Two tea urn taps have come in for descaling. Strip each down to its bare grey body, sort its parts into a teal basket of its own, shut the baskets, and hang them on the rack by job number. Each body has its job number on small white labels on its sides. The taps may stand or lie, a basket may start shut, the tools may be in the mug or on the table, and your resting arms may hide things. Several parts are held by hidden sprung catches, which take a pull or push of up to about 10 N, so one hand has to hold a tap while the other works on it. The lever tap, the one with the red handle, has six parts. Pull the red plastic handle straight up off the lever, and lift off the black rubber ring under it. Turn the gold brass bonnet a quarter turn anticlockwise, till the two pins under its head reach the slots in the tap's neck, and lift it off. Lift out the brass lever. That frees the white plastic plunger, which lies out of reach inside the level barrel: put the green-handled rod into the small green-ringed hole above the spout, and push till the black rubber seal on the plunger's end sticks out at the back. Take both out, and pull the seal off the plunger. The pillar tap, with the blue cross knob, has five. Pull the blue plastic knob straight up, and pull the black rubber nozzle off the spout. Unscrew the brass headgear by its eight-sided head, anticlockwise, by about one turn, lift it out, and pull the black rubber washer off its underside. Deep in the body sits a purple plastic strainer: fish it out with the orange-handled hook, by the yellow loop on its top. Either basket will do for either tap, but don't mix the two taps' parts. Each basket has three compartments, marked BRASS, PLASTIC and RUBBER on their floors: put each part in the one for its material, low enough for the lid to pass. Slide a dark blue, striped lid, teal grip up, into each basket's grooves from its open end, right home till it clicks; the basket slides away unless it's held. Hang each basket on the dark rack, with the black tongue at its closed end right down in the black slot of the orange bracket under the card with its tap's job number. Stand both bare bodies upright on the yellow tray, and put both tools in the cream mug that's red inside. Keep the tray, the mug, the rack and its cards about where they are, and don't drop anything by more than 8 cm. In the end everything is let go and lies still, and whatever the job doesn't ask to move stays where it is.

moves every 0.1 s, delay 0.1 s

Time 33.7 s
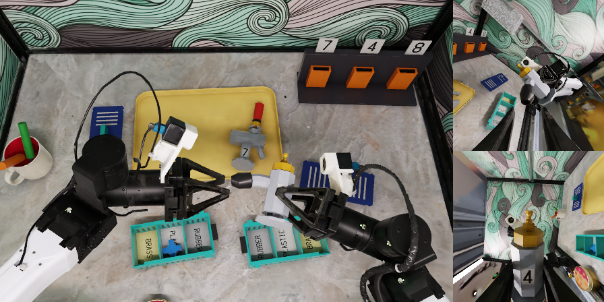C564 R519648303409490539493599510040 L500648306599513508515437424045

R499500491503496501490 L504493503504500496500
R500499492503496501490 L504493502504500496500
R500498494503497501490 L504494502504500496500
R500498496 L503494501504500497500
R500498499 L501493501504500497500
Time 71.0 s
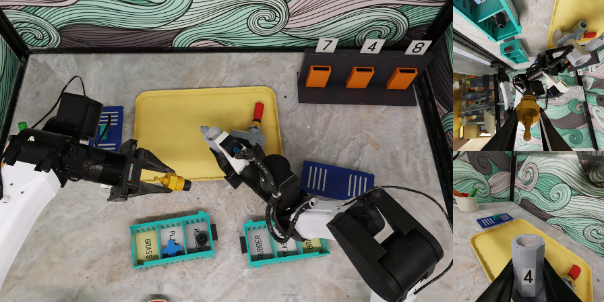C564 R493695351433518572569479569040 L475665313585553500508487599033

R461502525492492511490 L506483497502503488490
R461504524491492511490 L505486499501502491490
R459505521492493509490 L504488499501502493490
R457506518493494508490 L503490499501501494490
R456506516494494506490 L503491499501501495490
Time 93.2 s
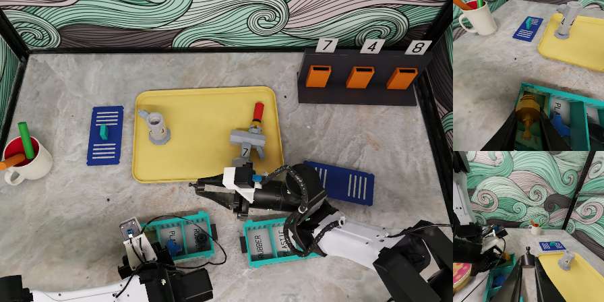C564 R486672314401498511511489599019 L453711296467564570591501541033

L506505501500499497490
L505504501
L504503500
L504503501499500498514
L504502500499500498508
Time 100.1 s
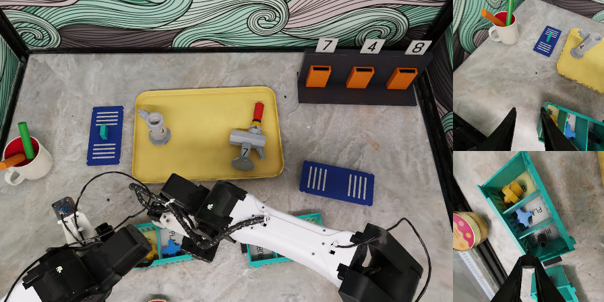C564 R485706294476597495534513593019 L433692297470574560587495550040

R501517500
R501516500
R501514500
R501510500
R501508500
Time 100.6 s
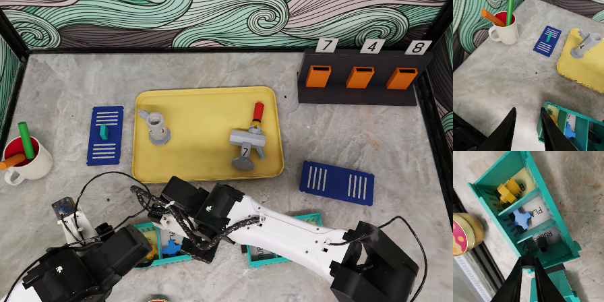C564 R484709294476597495534513593019 L433692297470574560587495550040

R502507499
R502507499
R503507499499500500514
R503507498499500500508
R503505499499500500506
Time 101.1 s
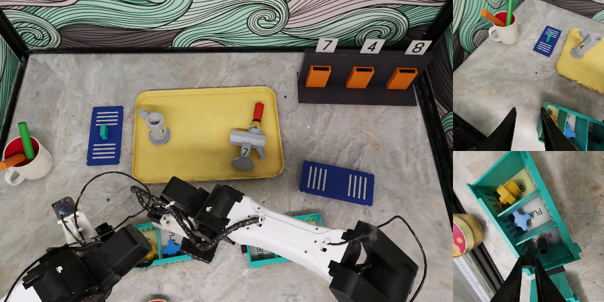C564 R484710295476597495533513593024 L433692297470574560587495550040

R501502500
hold
hold
hold
hold
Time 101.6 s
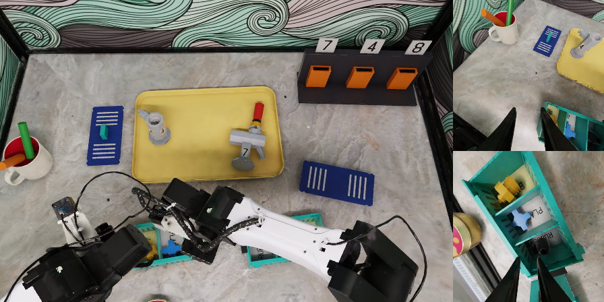C564 R484711294476597495533513593027 L433692297470574560587495550040

hold
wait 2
R500485499 L492501506504495500495
R500470499 L484502512507491499495
R500460500 L480502515508488499500
R494456510508502503540 L472504518510485500500
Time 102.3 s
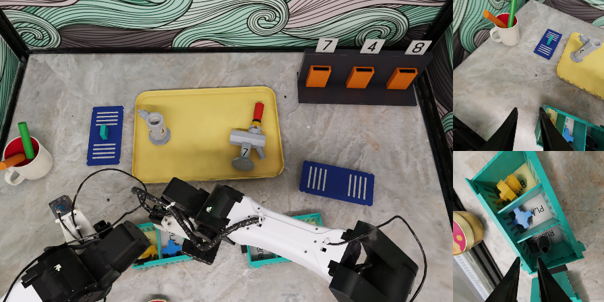C564 R484709294477597494533514593027 L432692299467572561584492554036

R492459517516505505540 L471504521512484500500
R491465527521509506520 L467505524514482499500
R486467536525512508500 L468503526516482499500
R481472543527514510500 L469502528517482499500
R480475547528516512500 L469500529517482499500
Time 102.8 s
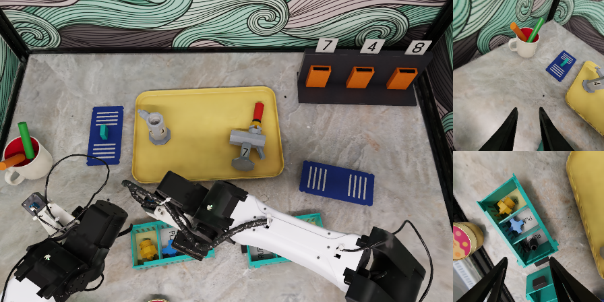C564 R481701300473596510537501593066 L419694306454565560567481572036

R479478548528517513500 L469500530517482499500
R480480548527518514500 L469500529517482499500
R478479549527519516500 L469500529518482499500
R477481550526520517500 L468499528519481498500
R477484550525521517500 L468499528519481498500
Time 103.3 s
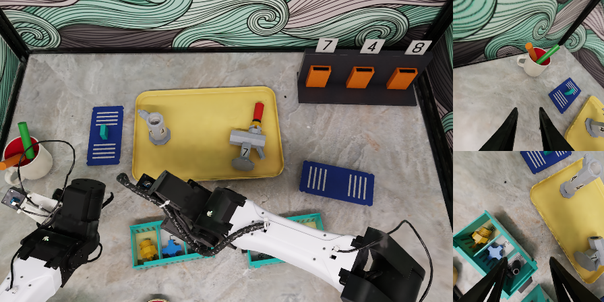C564 R475700314467586539552482584066 L407696316439556556547468582036

R477488549525521517500 L468497528521480498500
R479491548524522517500 L467496528521479497500
R480490547524522518500 L467493529522479497500
R480487546523523520500 L466489530524478497500
R481485546523523521500 L466488531525478498500
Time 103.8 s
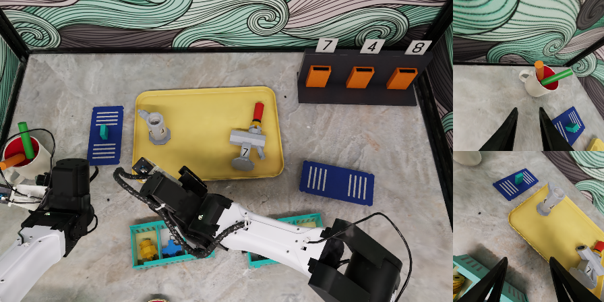C564 R468703329466569564569473567066 L394699325427549547524454586036

R482485544522524522500 L476489521519484499500
R483483544522524523500 L486489511514491499500
R481479544523524525500 L493489504510495500500
R481475544523524526500 L495491502507497500500
R487471533519519522500 L495492501506497501500
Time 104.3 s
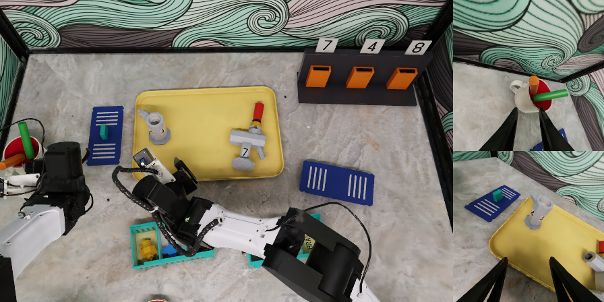C564 R463710342473551582585473545066 L388698331421544543511442581036

R490471530517519522500 L496493501505498501500
R493472528516518521500 L496494500504498500500
R491475528516518521500 L497497499
R496480521512515516500 L499498499
R499482517511514515500
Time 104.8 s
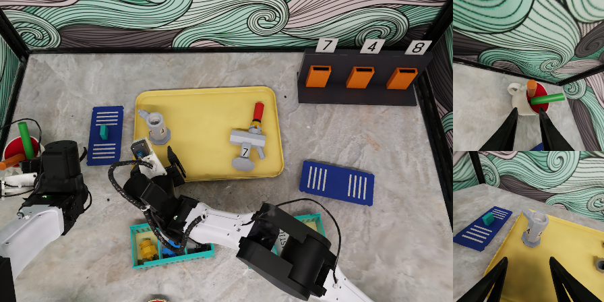C564 R458710350479535591594481529066 L387697332420542543509438578036

R499479516510513515500
R498479516511512515500
R499481515510512514500
R499483514509512513500
R499484514509512513500
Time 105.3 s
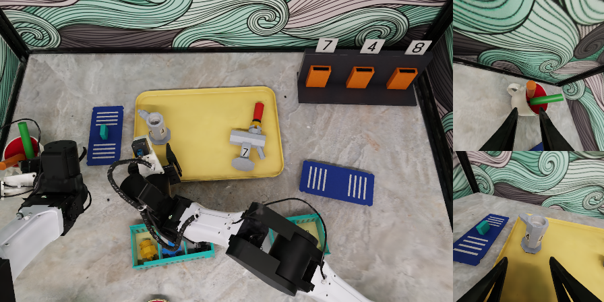C564 R456712354484529594597487521066 L387696332420541543509438578036

R500483513509511513500
R502483510508509511500
R503482507507508510500
R502480506506507509500
R502480506506507509500
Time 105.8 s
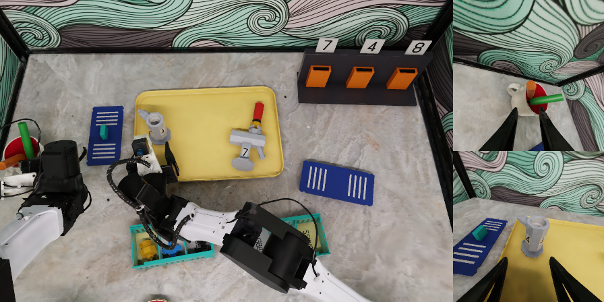C564 R455712356487525596598490516066 L387696332420541543509438578036

R502481505505507509500
R502481505505506509500
R502485504504505507500
R502490503503504505500
R501495502502502502500
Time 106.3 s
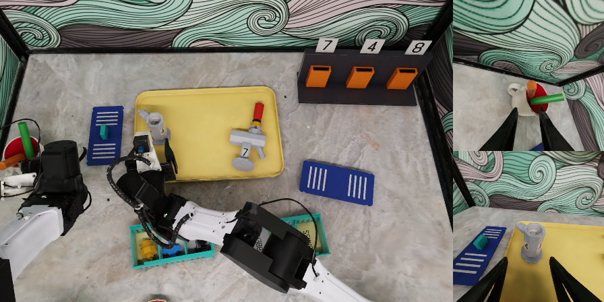C564 R455708357490520597599496512066 L387696331420542543509438578036

hold
R500502500
R500503499
R500503499
R500502499
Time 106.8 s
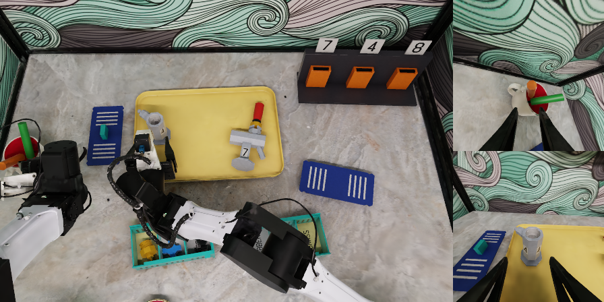C564 R455707358491518598600498510066 L387696331420542543509438578036

R500503499
R500502499
R500502499
R500502499
R500502499
R500502500
R500502500
R500502500
R500502499
R500502499
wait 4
R502499509500501502500 L492500504500500501500
R504497518501503503500 L484499508501499502500
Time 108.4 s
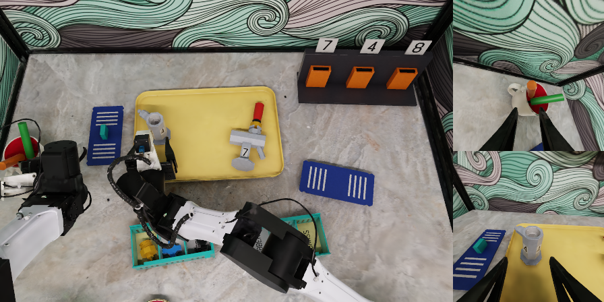C564 R456707358491519598599497510066 L387696331420542543509438578036

R504497517501503503500 L486499509
R504497523501503502500 L487504512
R503497522 L490506515
R500497522 L489506516500503500500
R500497516 L492503514501503500500
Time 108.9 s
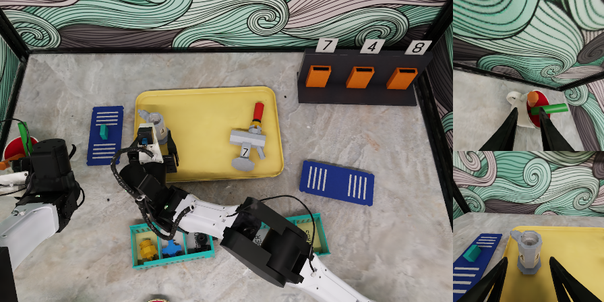C564 R456708363493518598600499508066 L381697332418540540508438578036

R500498514 L494501514502503500500
R499498513 L495500514502503500500
R498497514 L494503514501503499500
R499497515 L493503513500503499500
R501497515 L493502513501503500500
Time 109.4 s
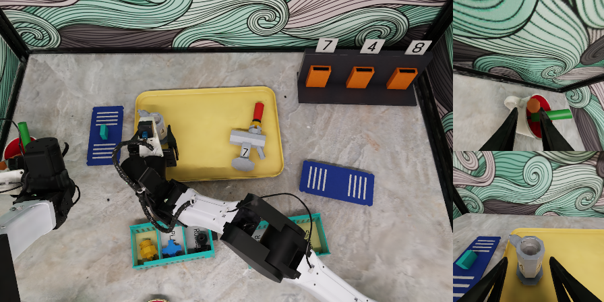C564 R456709367492518598600499508066 L378699334418540540508438578036

R501497515 L494503513501503500500
R501497511 L496502512501503500500
R500497508 L498501511
R500496506 L500499510
R500496506 L500499510
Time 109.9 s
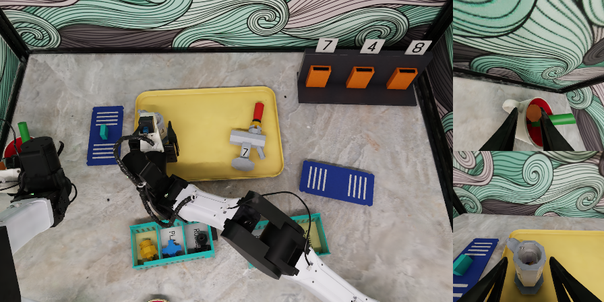C564 R456709370493518598600499508066 L376700335418540541508438578036

R500495505 L500500509
R500495505 L500500509
R501496505 L500500507
R502498504 L500500504
R501500502 L500499502
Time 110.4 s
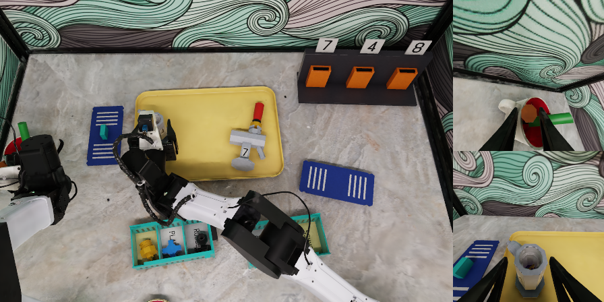C564 R456708371493518598600499508066 L376700337419540542509437577036

hold
hold
hold
hold
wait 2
R499499499500500501460 L500501499500500500464
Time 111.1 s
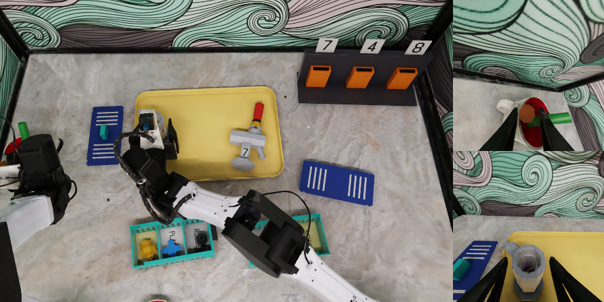C564 R456709371493518598600499507066 L376699338419540543510437577036

R499499499500500501460 L500501499500500500464
R500499499500500501460 L499500499500500500483
R500499499500500501460 L500500500500500500483
R500499499500500501460 L500500500500500500483
R500499499500500501460
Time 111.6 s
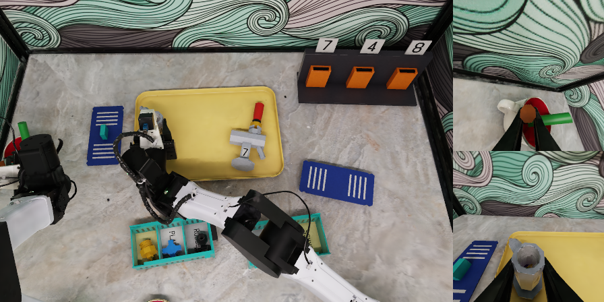C564 R456709371493518598600499507042 L376700337419540543510437577018

hold
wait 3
L500491492
L500483485
L500474478
L499472473
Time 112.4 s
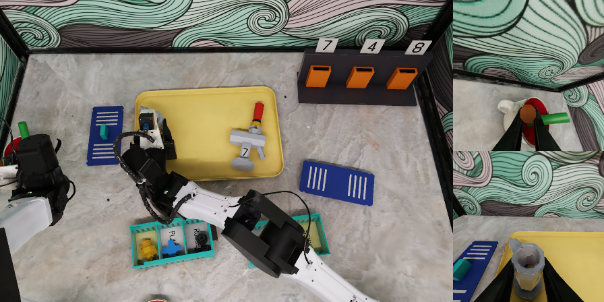C564 R456709371493518598600499507042 L376696336419540543510436576018

L500477472497500500490
L501483471495500499490
L502483478493501499490
L502480484493501499490
L501475491494501499490
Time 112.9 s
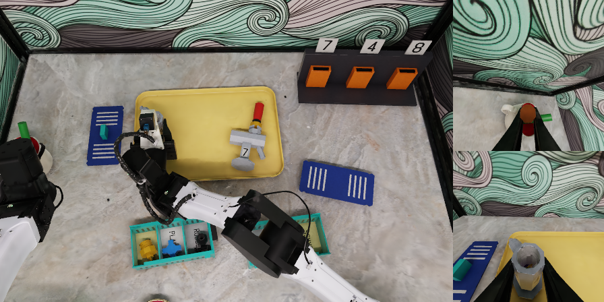C564 R456709371493518598600500507042 L375684328419538544509434575018

L501468496496500500490
L501476496
L501488495
L501498494497500500490
L500499495
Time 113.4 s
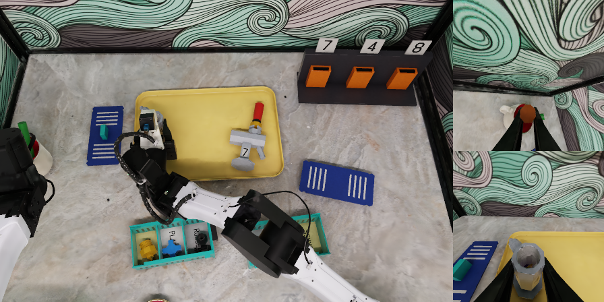C564 R456709371493518598600500507042 L375676328419540543509436576018

L501497497
L501497497
L500496497
L500497498
L500498499
